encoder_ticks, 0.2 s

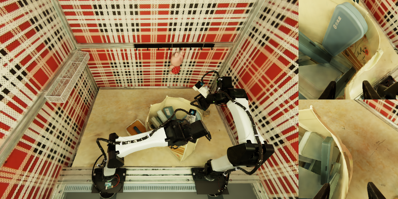R joints -3 87 96 -70 -37 -42, 348 -221 302, 42 58 -70, 76 -64 -7, 51. L joints -79 111 118 -60 -26 -45, 168 -156 281, 53 -45 -72, -48 -86 19, 36. Camera -118 57 886, 63 0 -77, 0 -100 -1
2015,3037,3142,1255,1630,1575,51,1147,3308,3396,1366,1748,1537,36

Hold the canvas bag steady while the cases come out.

2067,3018,3053,1371,1671,1649,50,1134,3300,3443,1316,1738,1525,40
